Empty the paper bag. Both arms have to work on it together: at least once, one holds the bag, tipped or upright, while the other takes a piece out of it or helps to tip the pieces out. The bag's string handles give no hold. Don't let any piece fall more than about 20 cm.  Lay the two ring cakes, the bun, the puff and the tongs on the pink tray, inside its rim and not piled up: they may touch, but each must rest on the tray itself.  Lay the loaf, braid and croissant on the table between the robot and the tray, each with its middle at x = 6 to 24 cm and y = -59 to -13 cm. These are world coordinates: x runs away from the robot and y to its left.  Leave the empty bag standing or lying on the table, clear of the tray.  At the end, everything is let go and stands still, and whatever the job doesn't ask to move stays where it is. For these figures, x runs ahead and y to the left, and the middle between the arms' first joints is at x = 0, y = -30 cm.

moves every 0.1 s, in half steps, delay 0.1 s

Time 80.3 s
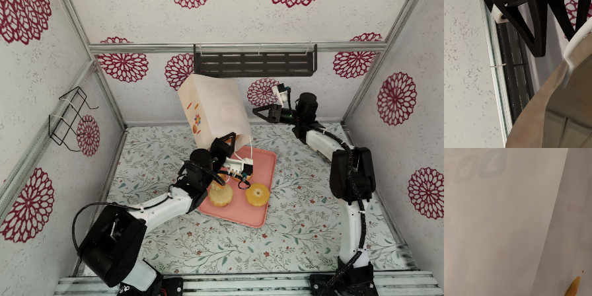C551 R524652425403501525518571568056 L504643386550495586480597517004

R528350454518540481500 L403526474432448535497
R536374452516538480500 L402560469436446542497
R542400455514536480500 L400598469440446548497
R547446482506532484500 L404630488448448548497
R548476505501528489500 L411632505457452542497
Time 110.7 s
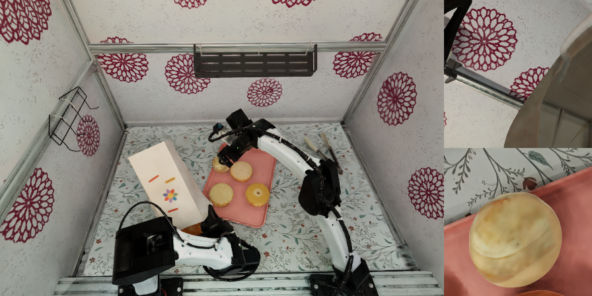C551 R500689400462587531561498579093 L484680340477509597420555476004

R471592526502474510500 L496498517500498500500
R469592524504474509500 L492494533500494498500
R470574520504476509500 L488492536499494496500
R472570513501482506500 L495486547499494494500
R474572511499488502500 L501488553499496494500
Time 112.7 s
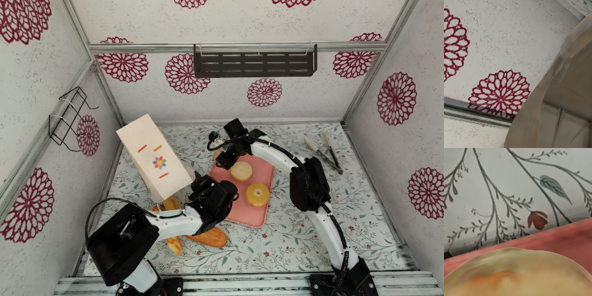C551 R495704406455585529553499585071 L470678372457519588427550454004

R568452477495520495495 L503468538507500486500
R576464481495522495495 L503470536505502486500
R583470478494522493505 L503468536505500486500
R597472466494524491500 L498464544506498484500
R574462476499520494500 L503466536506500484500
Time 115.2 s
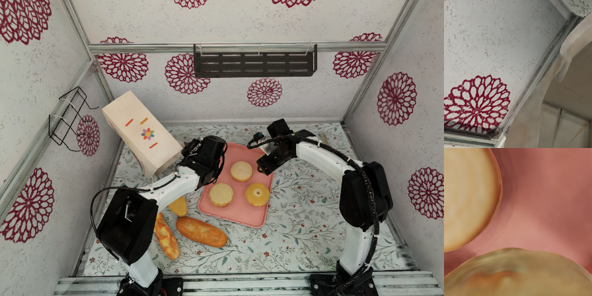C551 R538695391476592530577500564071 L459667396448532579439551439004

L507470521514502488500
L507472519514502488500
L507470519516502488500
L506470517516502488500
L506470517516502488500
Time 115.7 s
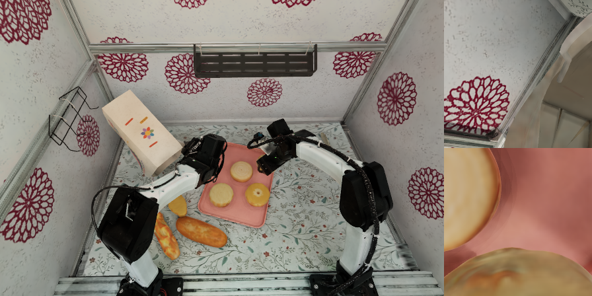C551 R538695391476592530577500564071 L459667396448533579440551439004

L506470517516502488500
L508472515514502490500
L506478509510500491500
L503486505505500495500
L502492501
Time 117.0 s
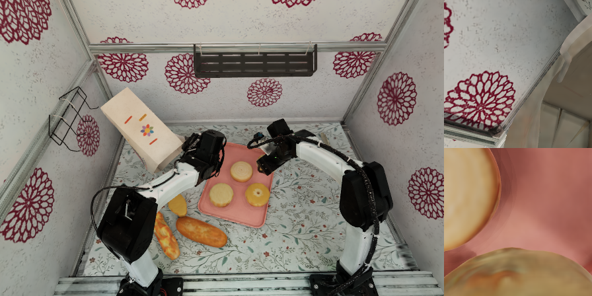C551 R538695391476592530577500564071 L460663399450531581443558443004

hold
hold
hold
R498518519500490500500 L499482502507494486500
R499536537500480498500 L495466505512486472500
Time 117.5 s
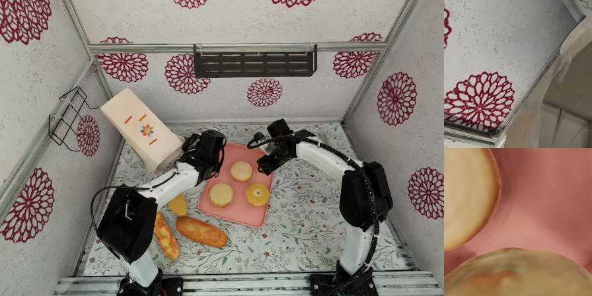C551 R538695391476593530577499564071 L460664399450531581443558442004

R496554552500474500500 L492450508515482461500
R491562554500468500500 L488448511516478455500
R485560532502472501500 L483466506513478453500
R481554515505478503500 L481480505509478452500
R479550499505484505500 L483494506507478453500
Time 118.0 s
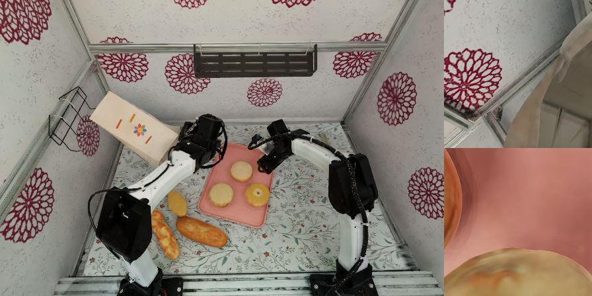C551 R540705399475593526570499572071 L458651401449534579467577445004

R483558488501488504500 L485498508507478453500
R483556482499490502500 L490502511507478453500
R484550483499492504500 L492504510507478453500
R485536487499494504500 L490496511507478453500
R485526489499494502500 L486486510507478453500
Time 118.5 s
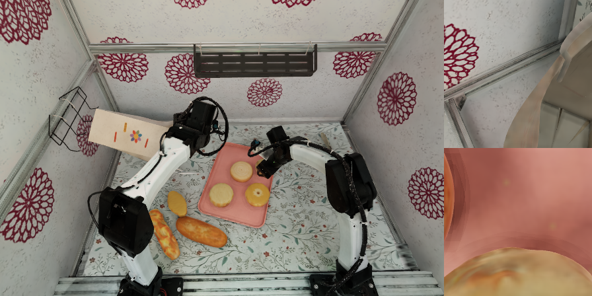C551 R540713399474593527568498573071 L454644403450542576499587451004

R484518492499494502519 L478474510507478453500
R485518489497494503519 L473464509507478453500
R495488479496494501512 L472464505507478453500
R504460468494494501500 L476470502505480453500
R523432461496496501500 L479480497503480454500
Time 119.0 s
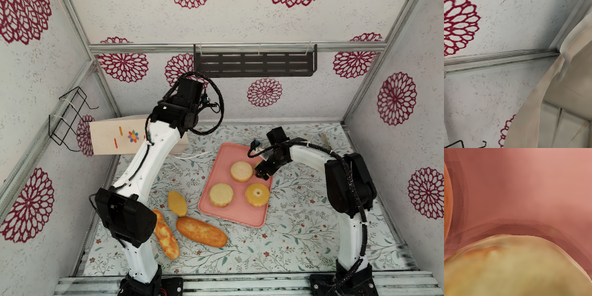C551 R539713399473592528568498574089 L448630404453548574533587464004

R540402461 L481486497501482452500
R562408475503504503500 L481500497500484457500
R583432486503508505500 L481512497499484461500
R590466490499512504500 L481520497498486466500
R590490490497512503500 L481522505498488467500
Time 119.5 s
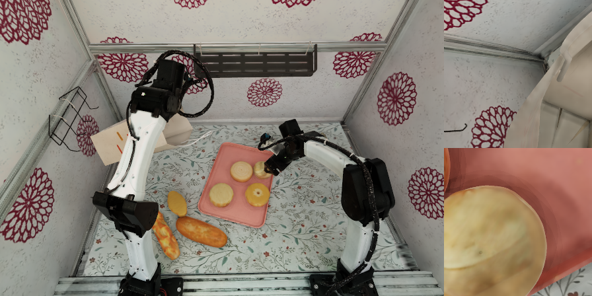C551 R549700397473591530570497571089 L441621402459555573560576477004

R583490494501510504500 L477520508501488469500
R582484498503510505500 L474518511503488468500
R553478499507504504500 L486520512501492477500
R553476507510506506500 L485520514502494475500
R557478507510506506500 L480520517504492474500
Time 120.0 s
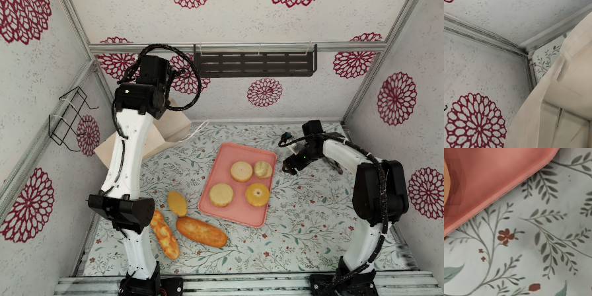C551 R567701398476592531578499563089 L434621401462559571575565486004

R572480509510508506500 L467518518507490469500
R557478507509506504500 L478514518505492478500
R557478507509506504500 L482516521506494476500
R558478508510506506500 L483514523510494473500
R570478509510510506500 L473516525511492470500
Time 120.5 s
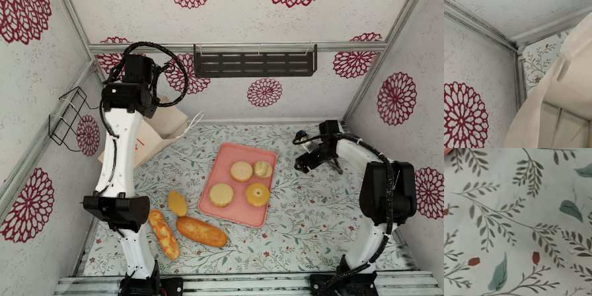C551 R580701400477591535583499556089 L427622402466563570584553493004

R557478507510508506500 L477512524511494477500
R558480508509508504500 L481508525513494476500
R558482510510506506500 L486506526516494473500
R569482514510508506500 L478510528518492471500
R555484513507506504500 L481504523515494478500
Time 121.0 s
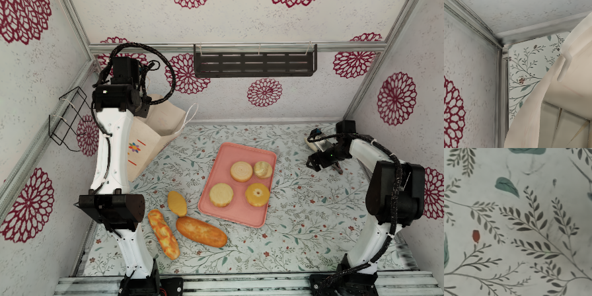C551 R594700401479589540588499548089 L421627404471566569592539501004

R558484517507506504500 L484502527517492477500
R559488523507506504500 L485504531519492475500
R571494522508508506500 L479516532520492470500
R557498515505506505500 L482510527517494477500
R559498514505508505496 L482510527519494477500
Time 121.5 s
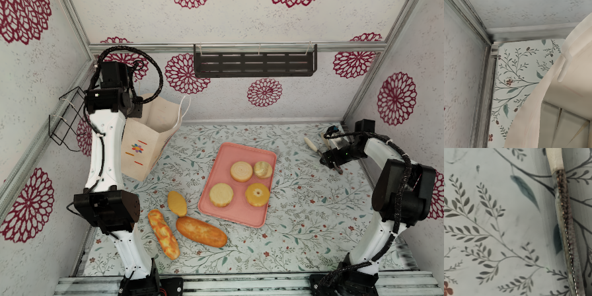C551 R609699404482587545592499540089 L414633406475568569596524511004

R559492521507508504500 L483506531521494476500
R572492525508508506500 L479516532522492472500
R556494519505506505500 L482508529519494479500
R530496511503502505500 L477520530520492474500
R499496504 L473526531525488469500
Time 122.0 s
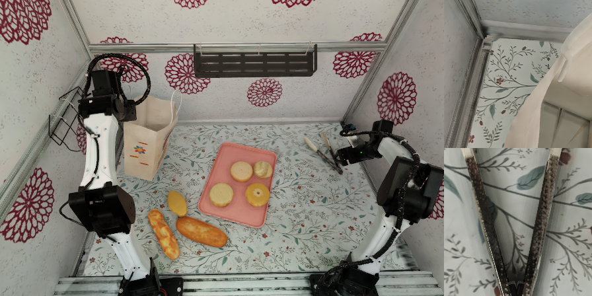C551 R623699406485586549595499531086 L408639408479568571598509520004

R487496505501494504500 L476522529522490472500
R487496505501494504500 L472524528522490472500
R489496505501494504500 L477516530524492473500
R488498503 L480528530522494474500
R490500502 L485516524520496481500
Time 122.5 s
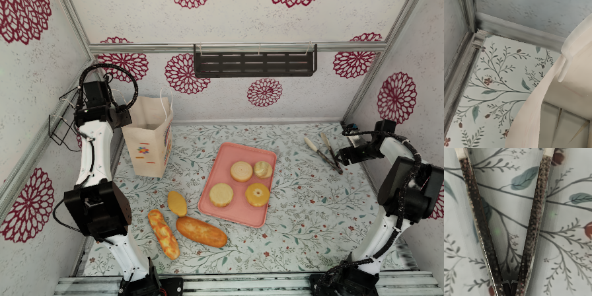C551 R624698407484585550595500532086 L401649410484567573595490530004

R494502499 L492506527519498487500
L498498527520500491500
L498502525517502492500
L497504521513502495500
L497500519514502497500
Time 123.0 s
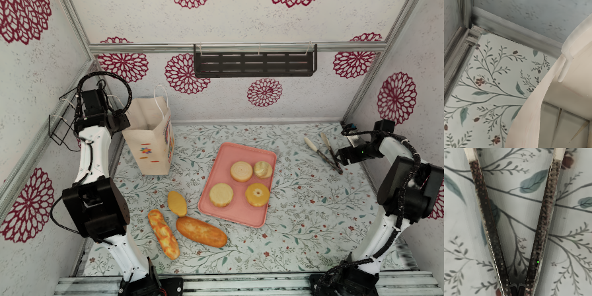C551 R622698407482585549594501533086 L398654412486565575592480534004

L499506521510504498500
L501512520508504498500
L499510523508504500500
L500516525506504501500
L501516520504504501500
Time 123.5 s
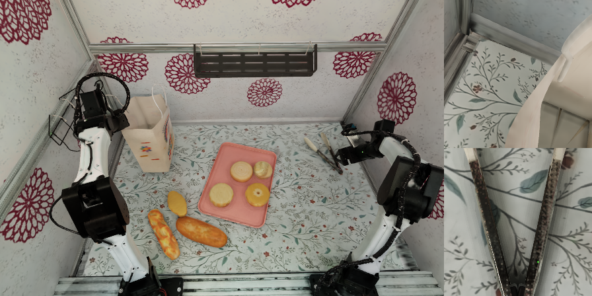C551 R622698407482585549594501533086 L398654413486562577591477534004

L502516518504504501500
L502518518502504500539
L502518516502506500539
L502516516502506500523
L502516516
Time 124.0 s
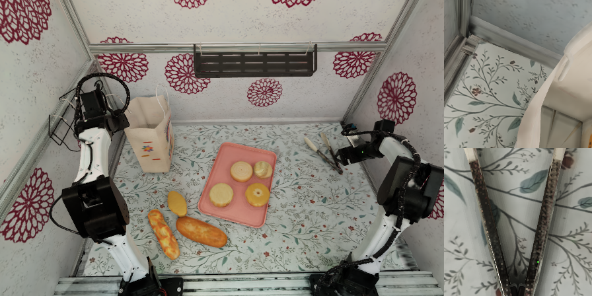C551 R622698407482585549594501533086 L397654414486561578591477534041

L501518514
L500518510
L501514504
L500506502
hold
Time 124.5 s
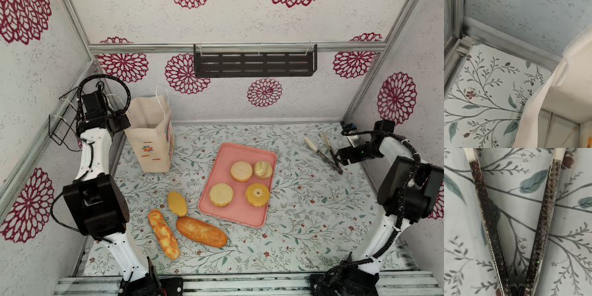C551 R622698407482585549594501533086 L398656416488561578591476532042

hold
hold
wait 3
R496518516 L501470489
R491538529 L503442479
R488556542 L505414470
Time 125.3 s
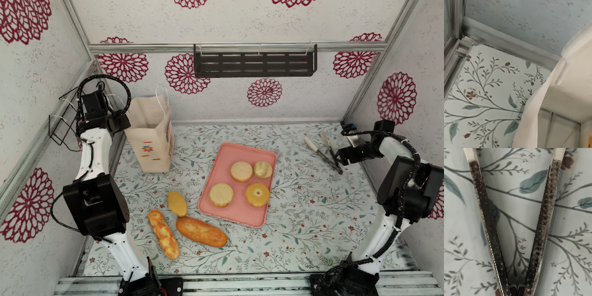C551 R623699408482585549594501533086 L398656416489561578592476532042

R487548538501498498500 L505416472
R489540538 L512428450
R494534541505502497500 L519444427
R493538545505502497500 L523436410
R492544541 L526444397
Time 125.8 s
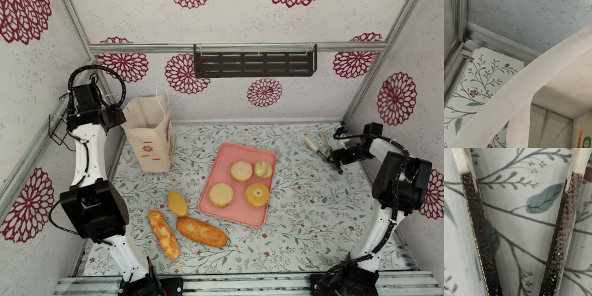C551 R620709413480585548594501535086 L398645410488561578592477532042

R490542535 L530466394
R494536532 L531492393
R497522530 L525496424
R498516525 L531504433494504501506
R499512521 L537512433490506502505
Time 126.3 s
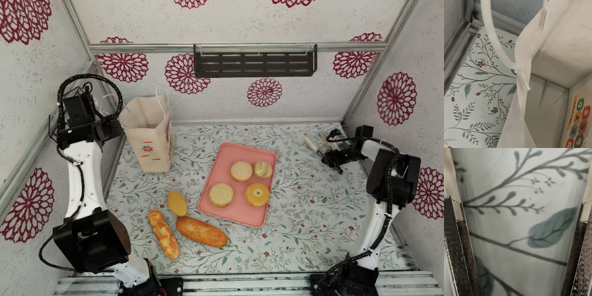C551 R618718418480585548593502536086 L402642393488561578592477532043

R498514519 L548528420484508502500
R498512515 L540516435488506503500
R497510511 L546522443484510504508
R498506509 L554536452479512505508
R498502509 L563554445472514505505
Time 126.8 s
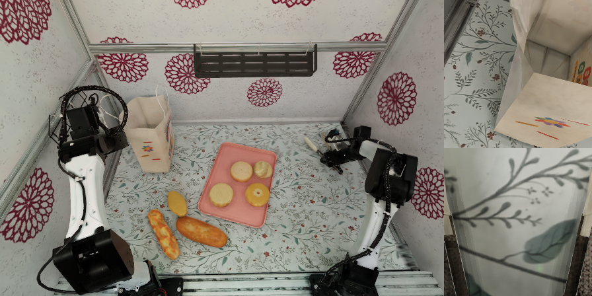C551 R618719420481585549594501535086 L408646383491566574593480530052

R498502509 L550544451476510504500
R498502507500502498460 L547542449475508506508
R498504507500502498460 L550544451473508509508
R499504504500502500460 L559556446469512508505
R502504500500502500466 L544544452475508506500
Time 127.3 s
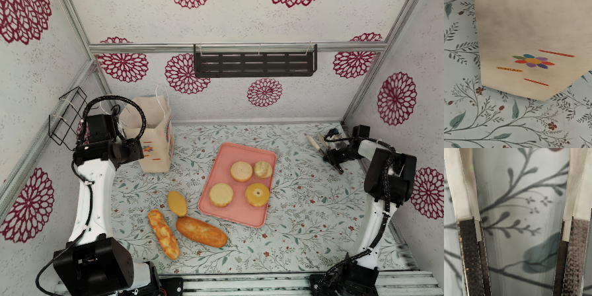C551 R618719421482585549594500535042 L420656377496577564596485524062

R501502498500500500476 L539544449475506506508
R500502498498500500492 L545546448473508509508
R499502496498500500495 L556556443469510508505
R499502496498500500495 L541544451473506507500
R499502496498500500495 L537546448473504507508
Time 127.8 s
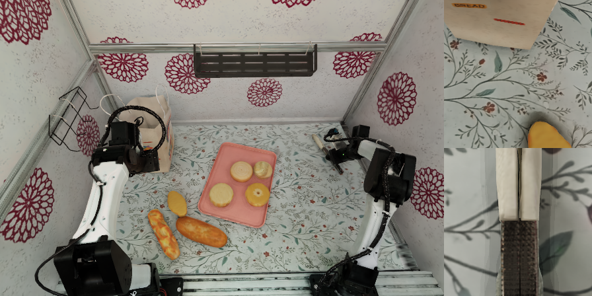C551 R618719421482585550594500534019 L431667371500586552598491515070

R499502496498500500505 L539548447471504507508
L551562440467506508505
L539550447471504507500
L535552448469502508508
L535556448467502508508
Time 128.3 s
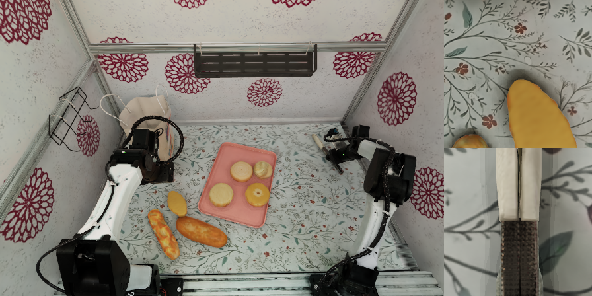C551 R618719421482585550594500534019 L440675365501592540600495508080

L545568441463506509505
L534556446467504508500
L512534458477498508500
L495514470485494508500
R499472496 L491508473489494507500
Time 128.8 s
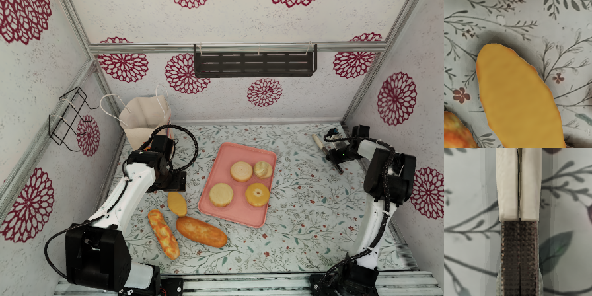C551 R618719421482585550594500534019 L448684360502596528600497503086

R499442496 L491508473489494507500
R501414496 L491508473489496507500
R500412502 L491506473489496507500
R496390507510498498500 L494506477491496506500
R490372509514496497500 L496502483493498504500
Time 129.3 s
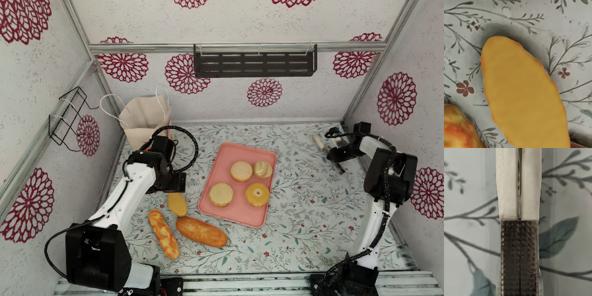C551 R617716419481588544594504534019 L448685358500597525600499504086

R484352512516492496500 L497500488
R485366516517494496500 L497498495
R457390511516484498500
R433418502514476499500 L500496502
R412428501512470499500 L501496504
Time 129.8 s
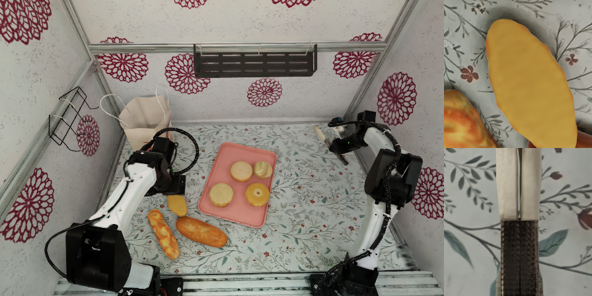C551 R614703420480588544593503537019 L447685356498598522600501505086

R428430507516474500500 L501496504
R426428508519472502500 L501496504
R424430510521470501500 L501496504
R412434509521466503500 L501496504
R424438508519470503500 L501496504
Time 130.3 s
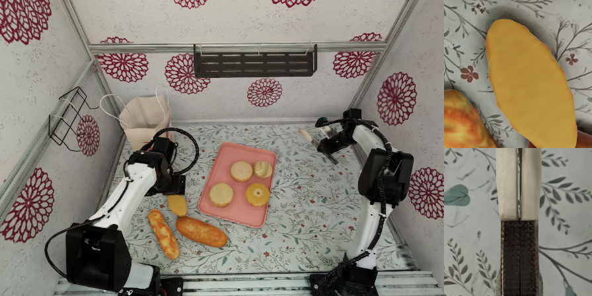C551 R600702419474588538586504550019 L447685356498598522600501505086

R418438508519470503500 L501498504
R419440506519468503500 L501498504
R409440508520466505500 L501498504
R422440509520470505500 L501498504
R420438511520470505500 L501498504
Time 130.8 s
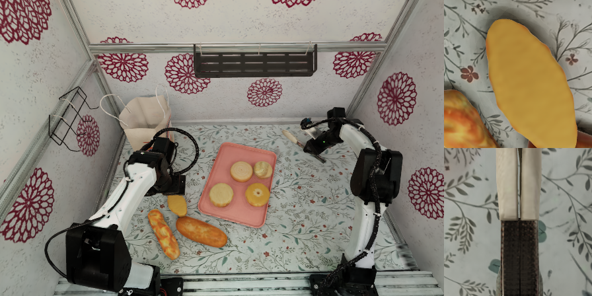C551 R584702418467588534576504564019 L447685356498598522600501505086

R418442512520470505500 L501498504
R408448510518466508500 L501498504
R422454509516470508500
R417464506513470509500
R417474506510468508500
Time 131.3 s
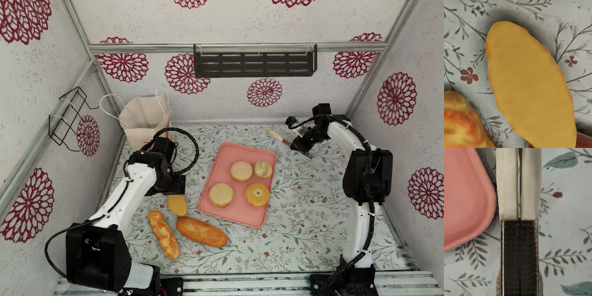C551 R569697418460586532565502576019 L447685356498597522600501505086

R406482504510466506500
R420486503508470506500
R418486500506470507500
R418482502506470509500
R412482503508468508500
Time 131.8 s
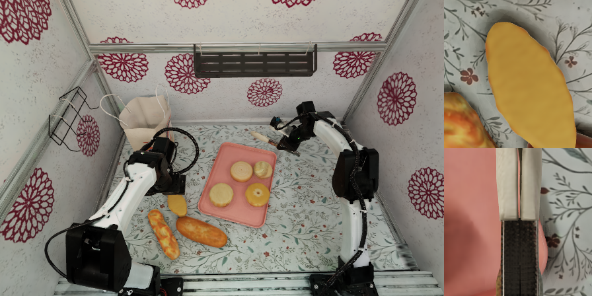C551 R554696418456586526551501586019 L447685356498597523600501505086

R423484498506470509500
R429486495506472509500
R439484496504476509500
R448484498506478509500
R451482500506480509500
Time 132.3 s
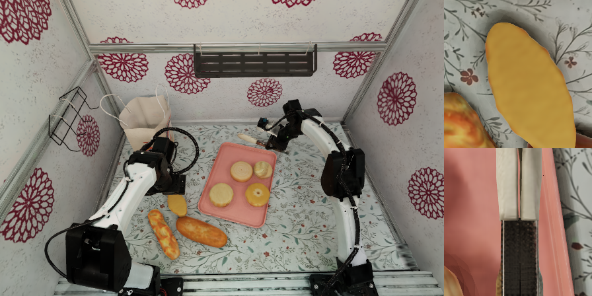C551 R542697418452585520539500592019 L447685357498597523600501505086

R456484496504482507500
R461484499504484507500
R465484498504486509500
R468486497504486509500
R468484497504486509500
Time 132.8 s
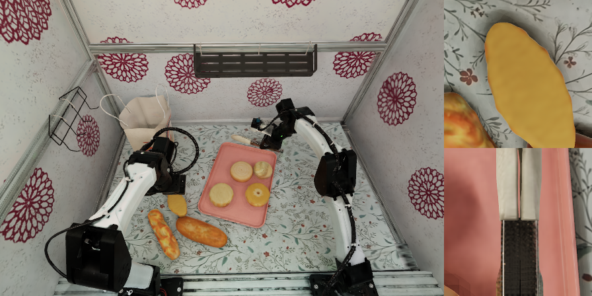C551 R536697418450585517532500595019 L447685357498597523600500505086

R467482502504486509500
R471482499504488509500
R477484497504490507500
R483486496502492508500
R485486499504494509500
